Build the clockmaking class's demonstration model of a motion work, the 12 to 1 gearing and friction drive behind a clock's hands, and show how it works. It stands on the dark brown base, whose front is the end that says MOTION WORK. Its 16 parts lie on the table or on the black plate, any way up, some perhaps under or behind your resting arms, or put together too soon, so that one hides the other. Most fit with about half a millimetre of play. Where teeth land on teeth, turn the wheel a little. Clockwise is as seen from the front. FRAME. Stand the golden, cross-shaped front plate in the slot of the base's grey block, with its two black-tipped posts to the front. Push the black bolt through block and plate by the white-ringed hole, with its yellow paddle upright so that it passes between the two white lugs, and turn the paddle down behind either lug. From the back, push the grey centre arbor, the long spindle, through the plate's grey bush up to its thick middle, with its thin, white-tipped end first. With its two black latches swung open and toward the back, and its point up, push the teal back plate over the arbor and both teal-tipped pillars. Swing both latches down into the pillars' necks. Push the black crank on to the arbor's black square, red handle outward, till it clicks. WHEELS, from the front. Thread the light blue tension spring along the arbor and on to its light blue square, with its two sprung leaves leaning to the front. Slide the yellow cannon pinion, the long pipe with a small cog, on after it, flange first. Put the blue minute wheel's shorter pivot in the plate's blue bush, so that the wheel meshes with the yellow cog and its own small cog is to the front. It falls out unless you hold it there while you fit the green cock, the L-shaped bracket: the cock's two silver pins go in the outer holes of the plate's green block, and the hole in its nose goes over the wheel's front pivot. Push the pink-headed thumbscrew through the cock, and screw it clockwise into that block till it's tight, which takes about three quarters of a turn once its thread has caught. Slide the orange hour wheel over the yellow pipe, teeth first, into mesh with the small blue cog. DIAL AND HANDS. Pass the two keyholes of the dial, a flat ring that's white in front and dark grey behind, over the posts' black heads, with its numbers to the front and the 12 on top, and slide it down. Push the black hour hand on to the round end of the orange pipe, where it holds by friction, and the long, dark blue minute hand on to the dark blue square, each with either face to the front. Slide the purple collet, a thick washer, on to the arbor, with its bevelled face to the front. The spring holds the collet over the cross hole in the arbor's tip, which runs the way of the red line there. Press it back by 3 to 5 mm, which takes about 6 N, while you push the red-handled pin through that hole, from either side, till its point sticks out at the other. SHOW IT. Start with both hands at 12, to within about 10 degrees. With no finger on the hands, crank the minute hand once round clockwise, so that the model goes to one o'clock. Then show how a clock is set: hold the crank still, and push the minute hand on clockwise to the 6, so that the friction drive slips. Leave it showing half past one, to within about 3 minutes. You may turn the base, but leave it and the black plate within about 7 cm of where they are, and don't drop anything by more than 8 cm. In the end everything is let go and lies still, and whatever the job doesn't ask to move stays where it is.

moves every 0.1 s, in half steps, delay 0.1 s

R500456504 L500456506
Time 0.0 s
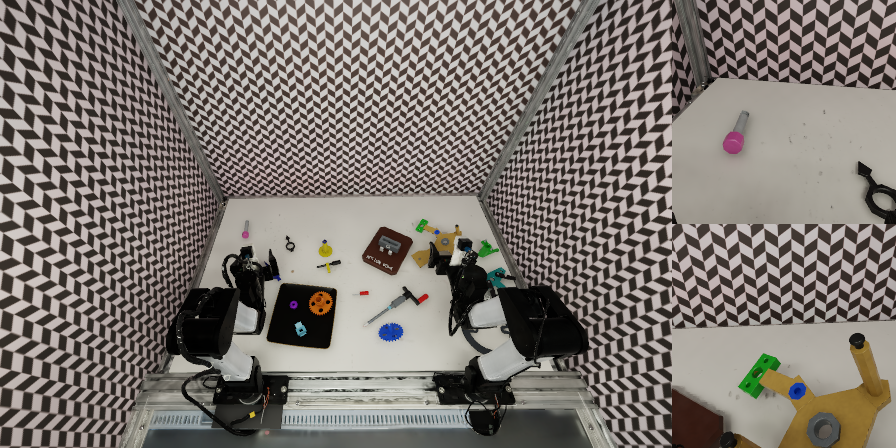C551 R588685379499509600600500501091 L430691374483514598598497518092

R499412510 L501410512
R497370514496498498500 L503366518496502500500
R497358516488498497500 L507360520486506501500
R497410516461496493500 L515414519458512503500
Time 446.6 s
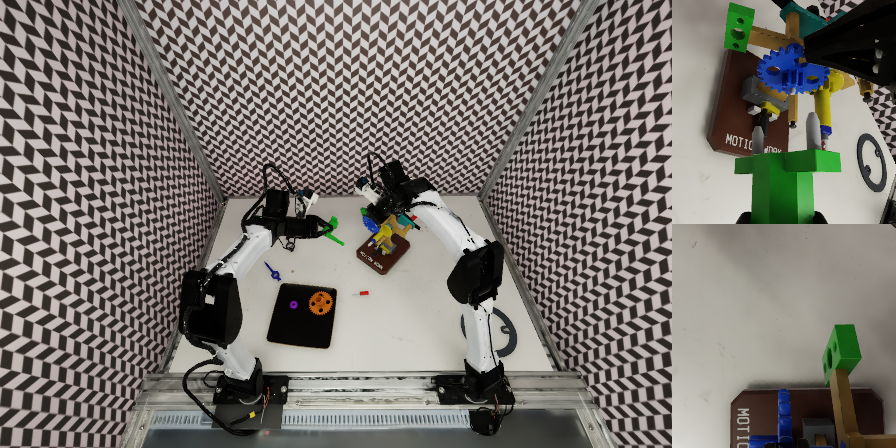C551 R525673402459584537566499575005 L492667380583547531556430457026

R498500494
R498500494
R498500494
R498498496
R498494498
R498490498
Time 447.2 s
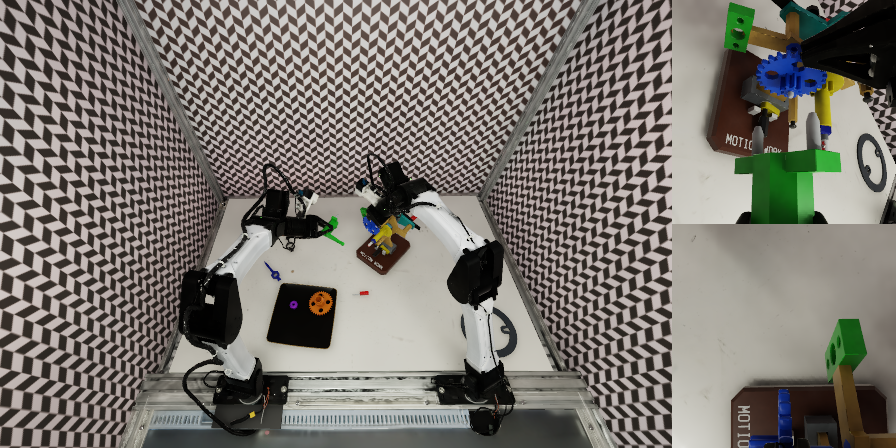C551 R526675401460584536566500575005 L492667380583547531556430457026

R498490500
R498490500
R498490500
R498492500
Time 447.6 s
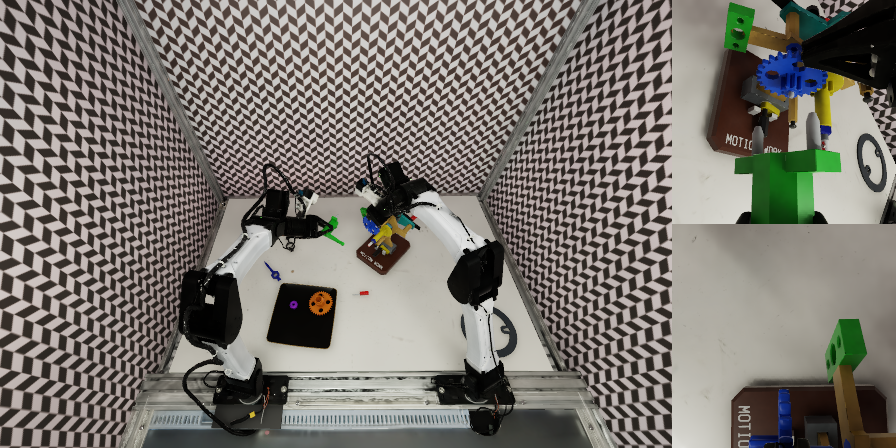C551 R525674401459584536565499576005 L492667380583547531556430457026

R498494500
hold
hold
hold
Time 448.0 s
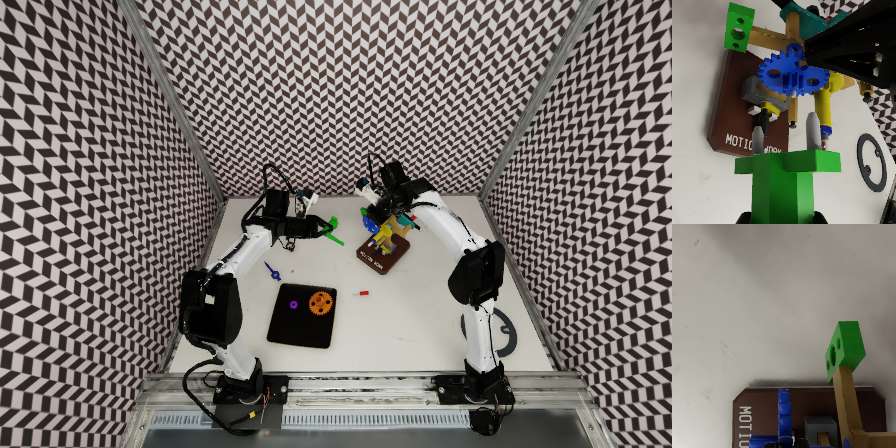C551 R525673401459584536565499576005 L492667380583547531556430457026

hold
R504500504500498498496
R506500506
R509500507
R511502511
R513504513500502498496
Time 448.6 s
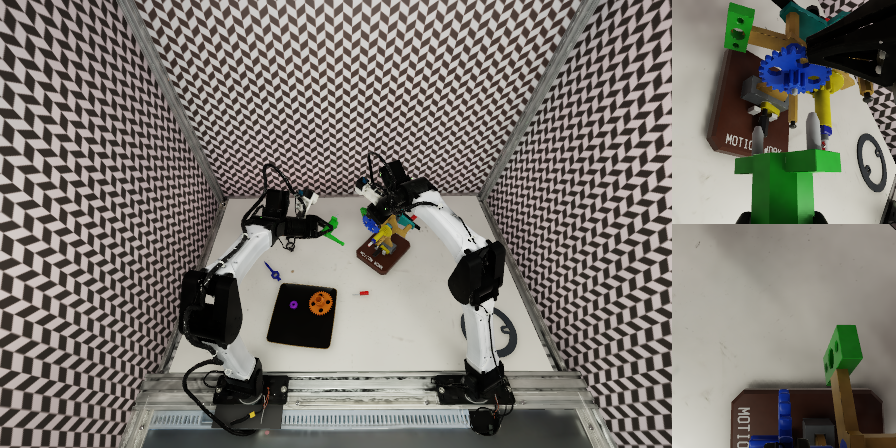C551 R525672401458583537564498576005 L492667380583547531556430457026

R513508515
R516508521502504496496
R516504525506506494496
R516512525504506494496
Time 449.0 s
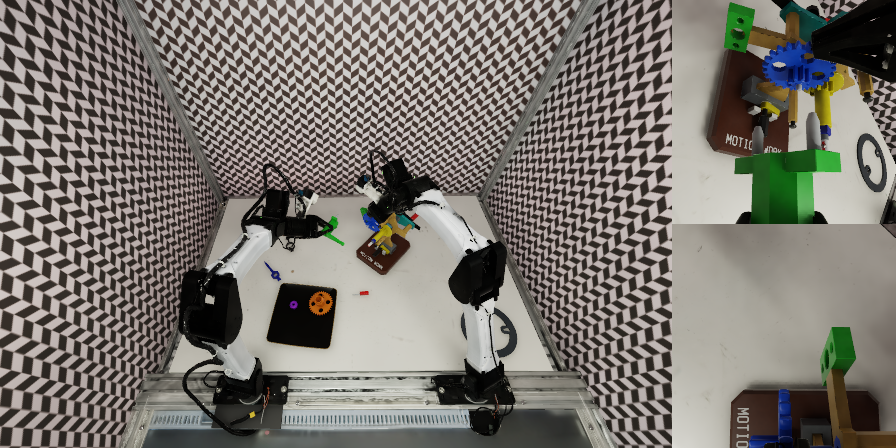C551 R526671402457582537564499577005 L492667380583547531556430457026

R518516523501506492496
R520518521501506492496
R521520517499506492496
R521518519501506492496
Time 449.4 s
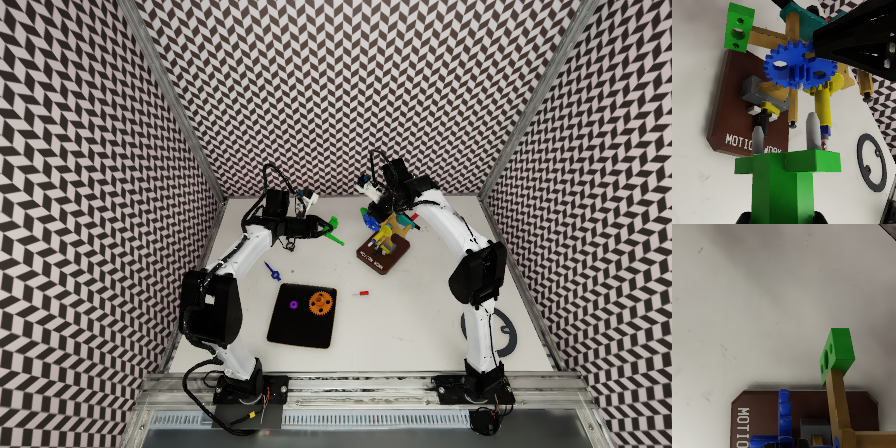C551 R526671402457582537564499577005 L492667380583547531556430457026

R520514521501506492496
R520516521501506492496
R518518521501506492496
R513518515500504494496
R509518511498504496496
R509518509498504496496
R511518511498504494496
R511520511498504494496
R511518511498504494496
R511518511498504494496
R511518511498504494496
R509520511498504494496
R509520511498504496496
R507520510
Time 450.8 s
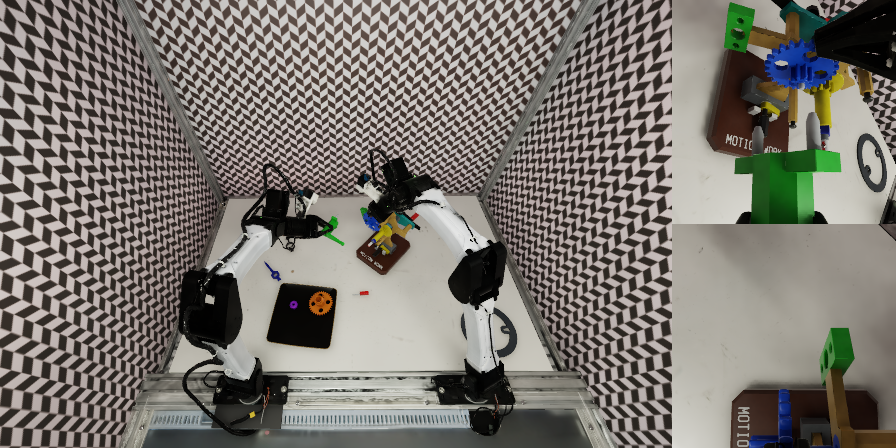C551 R526670402457583537564499577005 L492667380583547531556430457026

R507518510
R509516507
R509510507
R509506507
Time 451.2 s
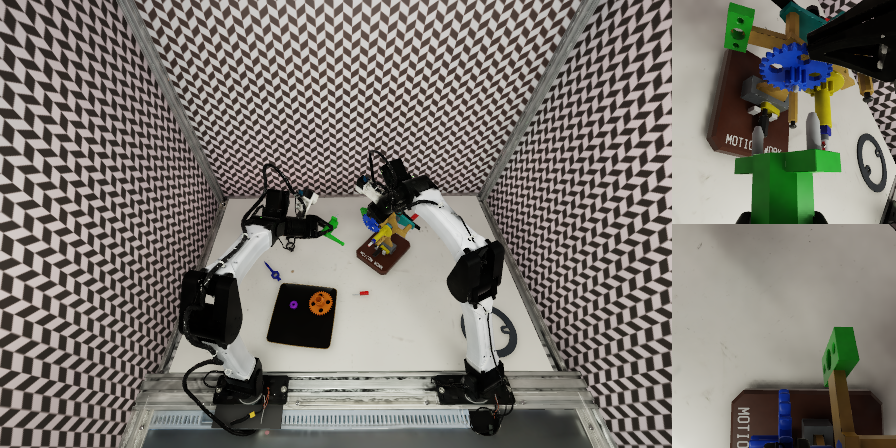C551 R526672402457583536564500577005 L492667380583547531556430457026

R509504507
R508504505
R508504505
R508504505
R506504506
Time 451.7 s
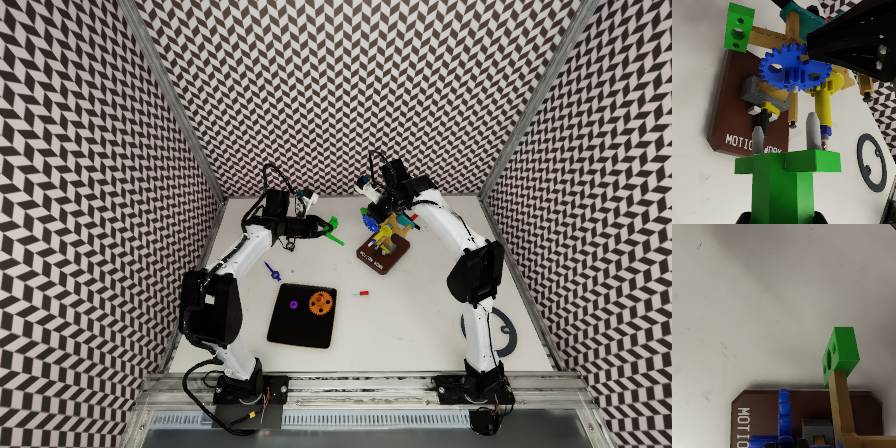C551 R526673402457583535564500577005 L492667380583547531556430457026

R506502506
R506502506
R506500506
R506500504
R506500504
R506500504
R506500504
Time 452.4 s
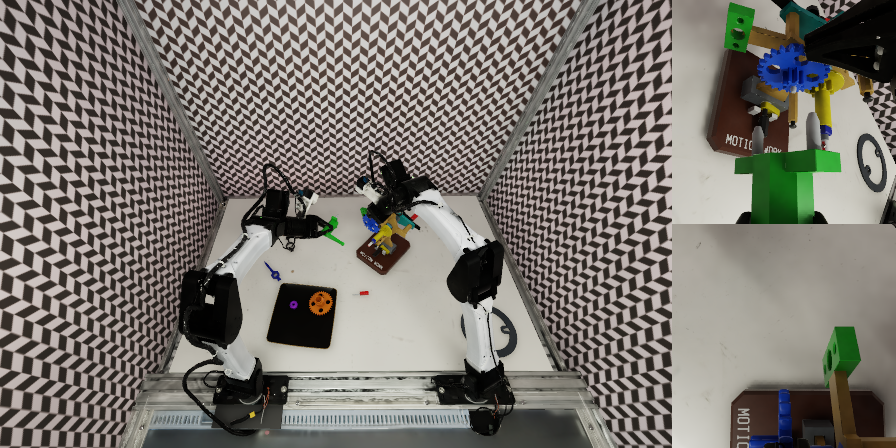C551 R525673402457583535564500577005 L492667380583547531556430457026

R506498504
R506498504
R506498504
R502498500
R498498494
R496500494
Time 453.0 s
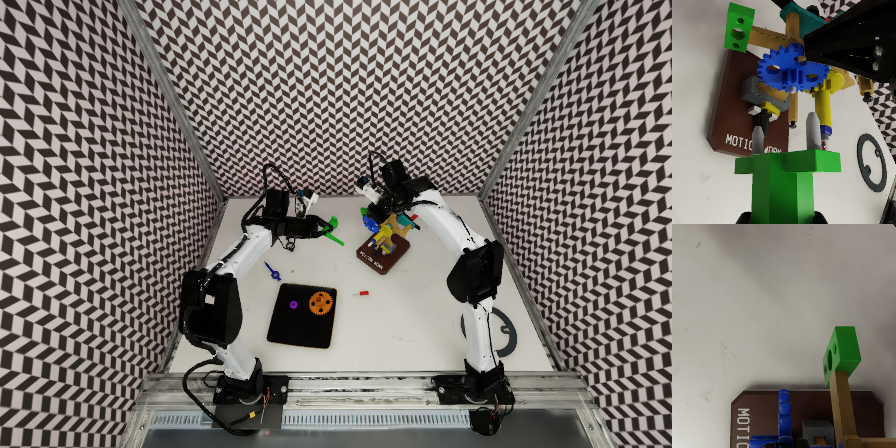C551 R526674402457583535564501577005 L492667380583547531556430457026

R493496490
R489490485
R487488483
R489482483
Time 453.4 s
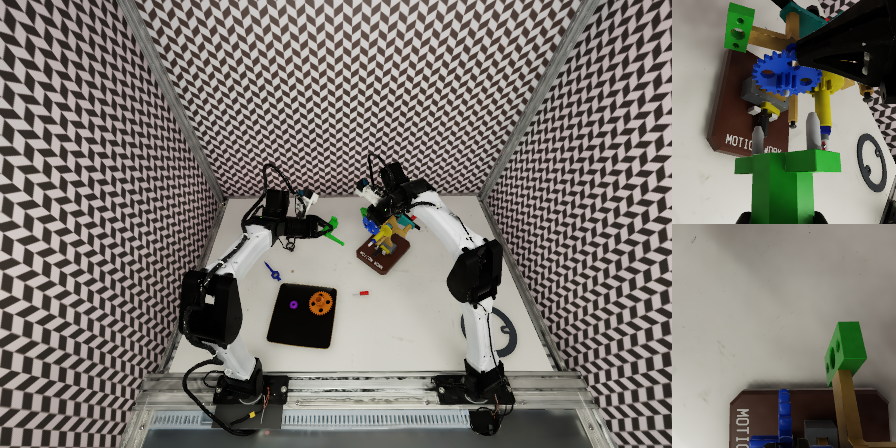C551 R526676402458584535566501575005 L492667380583547531556430457026

R487480483
R487482483502496498496
R489482483502494498496
R489482483502494498496
R489480483502496498496
R489482483502496498496
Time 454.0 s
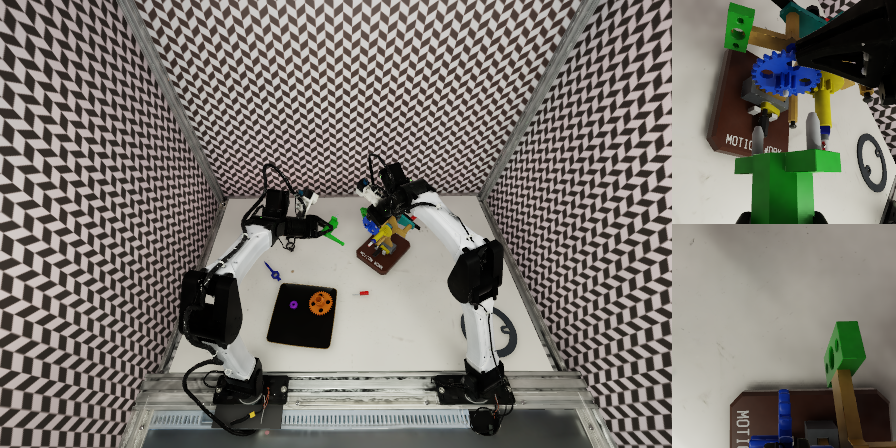C551 R526676402458584536566501575005 L492667380583547531556430457026

R489482485
R491482485
R491482487
R491482487500494504496
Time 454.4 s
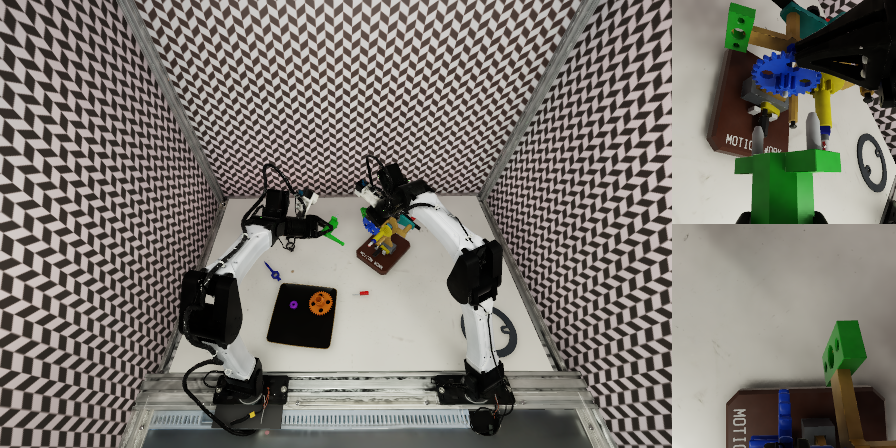C551 R526676402461584537566498575005 L492667380583547531556430457026

R489482489500496504496
R487484491498496506496
R485488493498496506496
R487492493498496506496
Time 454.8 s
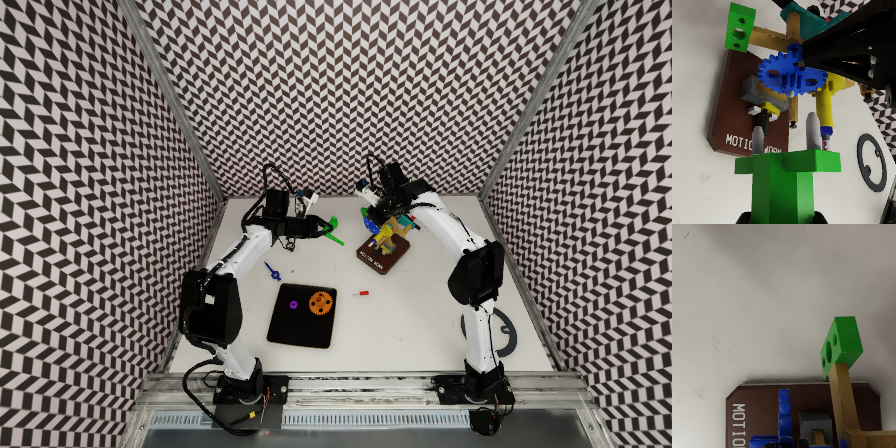C551 R526674401462584537566497575005 L492667380583547531556430457026

R487498493498496506496
R487502493496496504496
R490504495
R492504495
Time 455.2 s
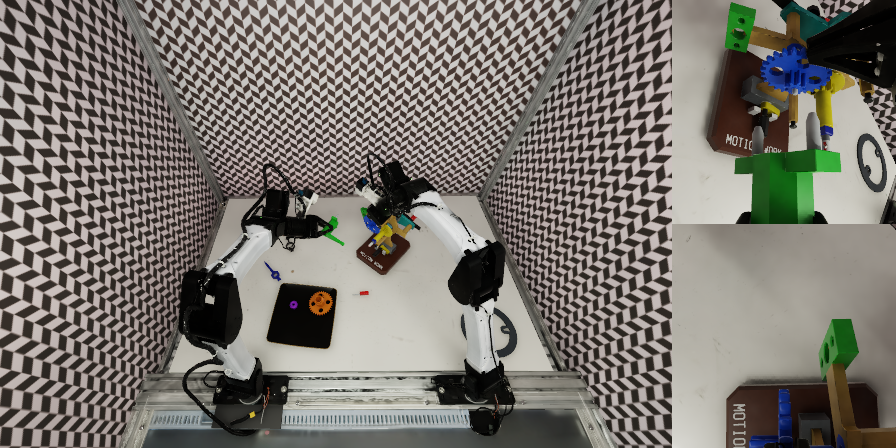C551 R526673401461584538566496575005 L492667380583547531556430457026

R494504496
R494504496
R494504496
R496506498
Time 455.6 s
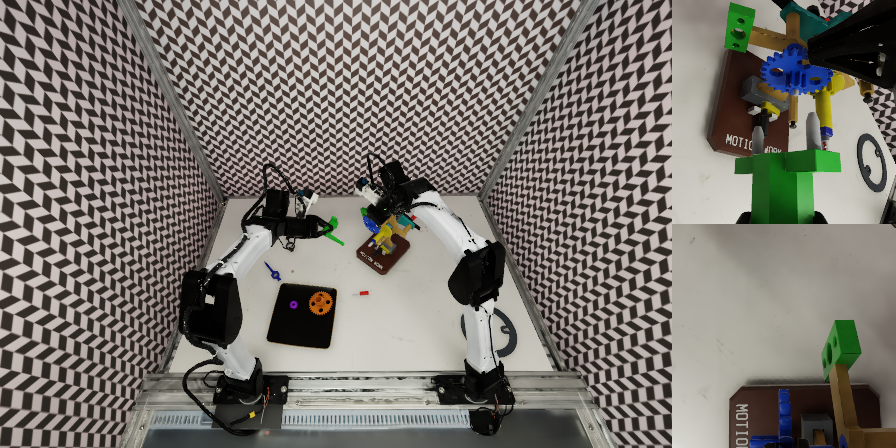C551 R525673401460584537565498576005 L492667380583547531556430457026

R498508500
R500508502
R500508502
R498508502
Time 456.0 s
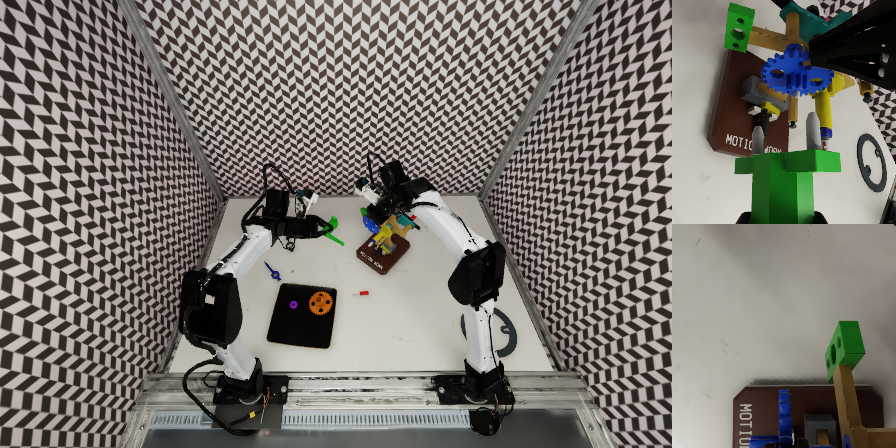C551 R525672400459584537565498576005 L492667380583547531556430457026

R498508502
R498508502
R500510502
R500510502
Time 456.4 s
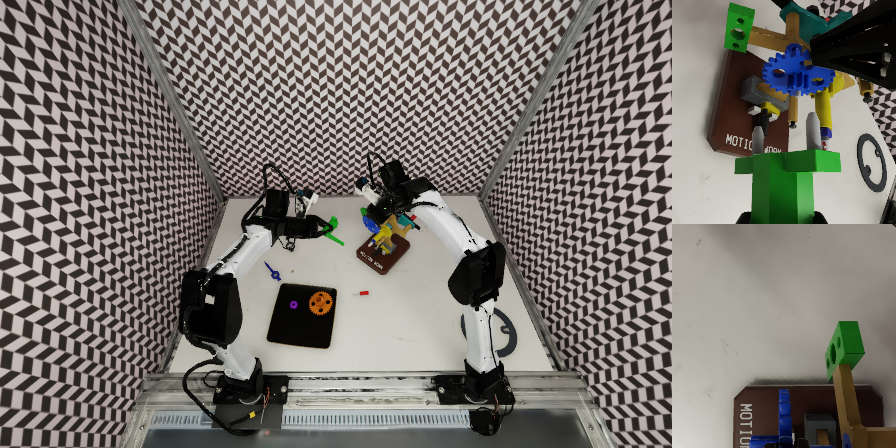C551 R525672400459584537565498576005 L492667380583547531556430457026

R500510502
R502510504
R504510506
R507508508
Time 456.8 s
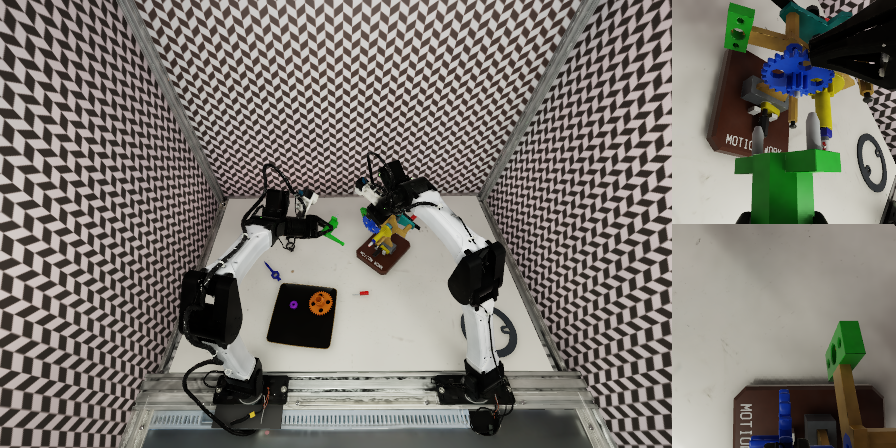C551 R525673400460584536565499576005 L492667380583547531556430457026

R507504508
R509502509
R511498511
R511498513
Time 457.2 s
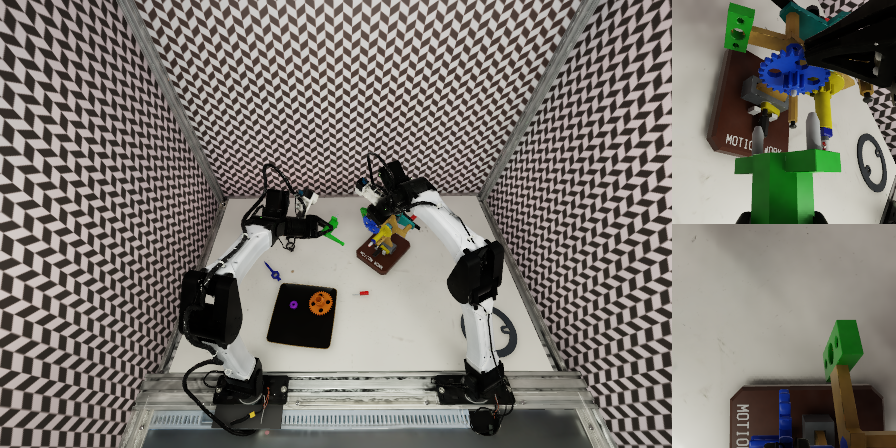C551 R526673401460584536565499576005 L492667380583547531556430457026

R511498515502502500496
R513496517506502498496
R514490521508502497496
R513494519508502497496
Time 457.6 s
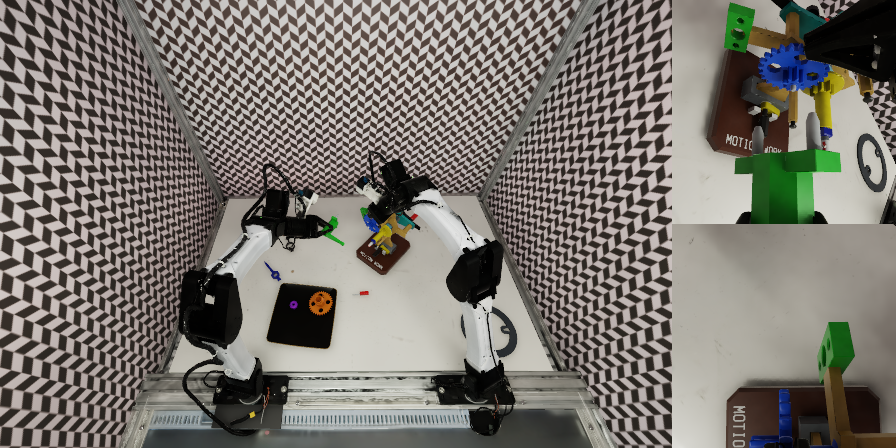C551 R526673402459584536565499576005 L492667380583547531556430457026

R513498517506504496496
R515500515506504496496
R519502513504504496496
R517498515506504496496
R515494517508504495496
R515496515508504495496
R515496517506504496496
R511498511506502498496
R506498506504502498496
R504498506502502500496
R506498506
R506498506
R506498506
R506498506
R506498506
R504498506
R504498506
R504498506
R504498506
R504498504
R504500504
R504500504
R504498504
R504498504
R502498504
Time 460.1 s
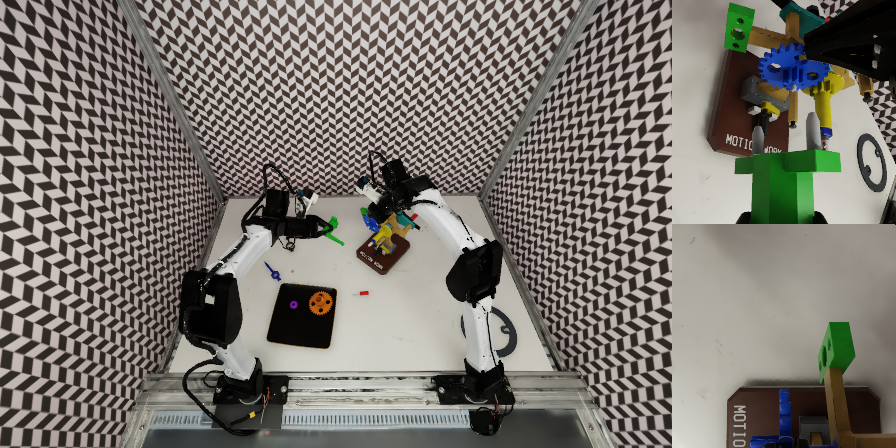C551 R526673402459584535565500576005 L492667380583547531556430457026

R502498504
R502498504
R502498504
R502498504
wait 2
R502498504 L517514519491504491490
L535528540483506481490
L535526538482506479490
L543530535478508473490
L550522533476512470490
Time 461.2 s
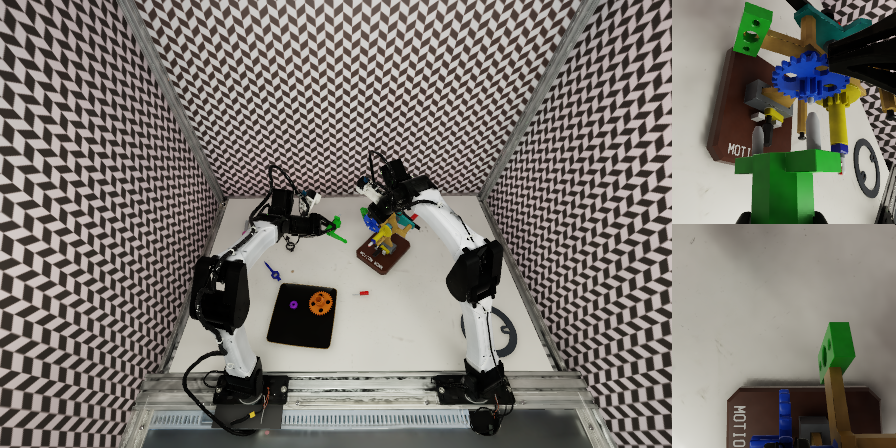C551 R526673402459584535565500576005 L495674386585546527553424462026

L544508529484512473490
L546522529480514471490
L550530523474516470490
L543518519480514473490
